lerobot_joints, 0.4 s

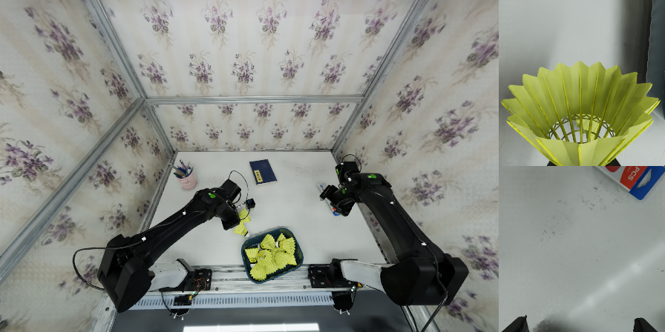R joints -2 76 69 -73 0 44, 248 -308 164, 19 0 -98, -70 -70 -13, 67. L joints -38 79 60 -55 12 30, 202 101 118, 7 -31 -95, -93 -35 5, 25. Camera -58 53 791, 65 -2 -76, -2 -100 1
{"right_j1.pos": -1.7, "right_j2.pos": 76.3, "right_j3.pos": 69.5, "right_j4.pos": -73.0, "right_j5.pos": 0.2, "right_j6.pos": 43.9, "right_grip.pos": 75, "left_j1.pos": -38.3, "left_j2.pos": 79.3, "left_j3.pos": 59.9, "left_j4.pos": -55.4, "left_j5.pos": 12.4, "left_j6.pos": 29.6, "left_grip.pos": 28}

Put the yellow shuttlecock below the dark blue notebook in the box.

{"right_j1.pos": -1.7, "right_j2.pos": 76.3, "right_j3.pos": 69.5, "right_j4.pos": -73.0, "right_j5.pos": 0.2, "right_j6.pos": 43.9, "right_grip.pos": 76, "left_j1.pos": -51.7, "left_j2.pos": 70.5, "left_j3.pos": 54.2, "left_j4.pos": -49.7, "left_j5.pos": 15.2, "left_j6.pos": 29.1, "left_grip.pos": 16}
